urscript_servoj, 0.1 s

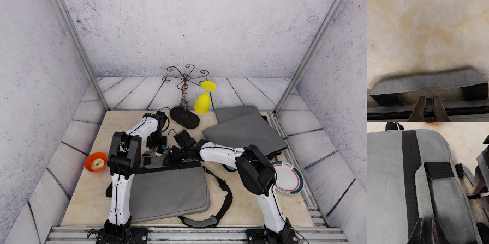R joints 47 125 90 -17 -30 -31, 310 149 77, 0 73 -68, 100 -2 -2, 9. L joints -15 127 101 -64 0 -19, 408 195 37, -1 0 -100, 7 -100 0, 9. Camera -128 63 876, 66 0 -75, 0 -100 1
servoj([0.8254, 2.1825, 1.5766, -0.3041, -0.5218, -0.5366]) # right
rq_move(229) # right
servoj([-0.2699, 2.2217, 1.7621, -1.1255, 0.0043, -0.3313]) # left
rq_move(230) # left

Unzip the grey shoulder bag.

servoj([0.8252, 2.2089, 1.5825, -0.3029, -0.5147, -0.5503]) # right
rq_move(230) # right
servoj([-0.2664, 2.2243, 1.7579, -1.1193, 0.0121, -0.3259]) # left
rq_move(255) # left
